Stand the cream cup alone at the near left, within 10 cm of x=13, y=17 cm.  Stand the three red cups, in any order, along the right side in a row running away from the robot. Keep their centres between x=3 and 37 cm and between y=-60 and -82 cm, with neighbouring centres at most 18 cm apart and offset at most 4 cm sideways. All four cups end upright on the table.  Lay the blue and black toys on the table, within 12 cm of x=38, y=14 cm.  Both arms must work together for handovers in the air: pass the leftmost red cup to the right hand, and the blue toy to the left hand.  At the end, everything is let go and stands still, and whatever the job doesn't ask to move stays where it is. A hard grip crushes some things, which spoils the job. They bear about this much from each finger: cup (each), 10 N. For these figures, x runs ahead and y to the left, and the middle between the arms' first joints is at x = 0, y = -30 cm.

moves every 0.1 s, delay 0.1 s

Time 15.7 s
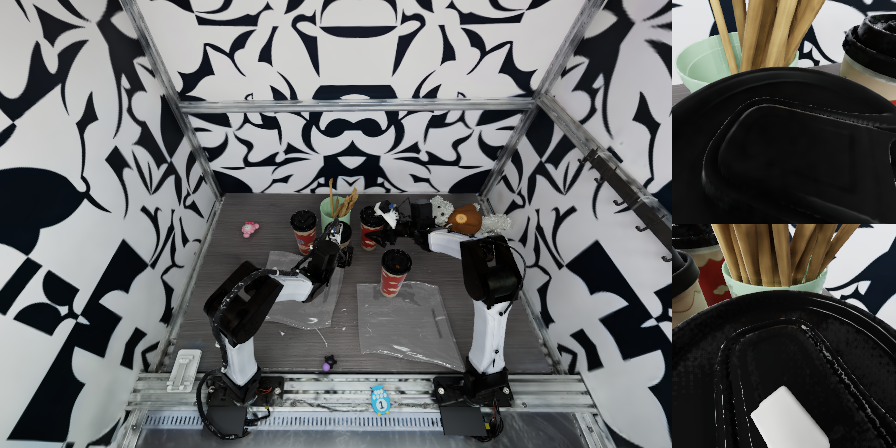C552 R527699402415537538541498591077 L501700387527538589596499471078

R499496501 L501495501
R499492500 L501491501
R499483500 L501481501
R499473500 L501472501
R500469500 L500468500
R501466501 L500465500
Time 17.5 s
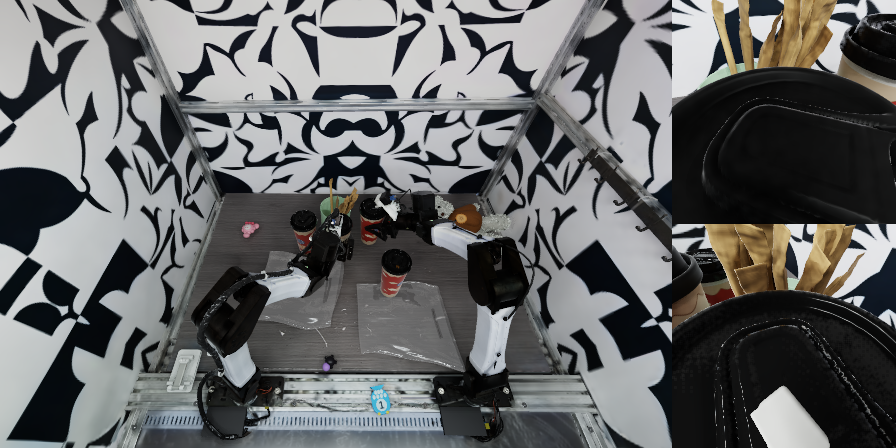C552 R527689402415537538540498592077 L501691388527538589596499471078

R501504500
R501504500
R500504500
R500504499
R500504499
R500504500
R500504499
R500504499
R500504499
R500504499
R500504499
R500503499
R500504499
R504500501500502500500 L498500496
R509497502502504501500 L496499492501499500500
R520497500502508501500 L489500481
R531494500502512501500 L483503471
R541486500503515501500 L477504466499500500500
R544477501506517501500 L474502468
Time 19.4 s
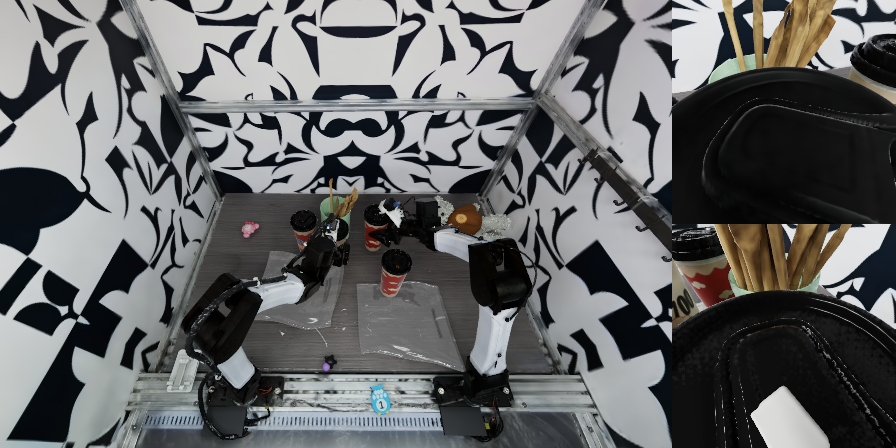C552 R532695399418540540545502589077 L497691382527539588596500471078

R544474500507517501500 L471502471500499500500
R544478499506518500500 L467506473
R544482498505518500500 L464509476498498501500
R544485497505519500500 L463511477498499502500
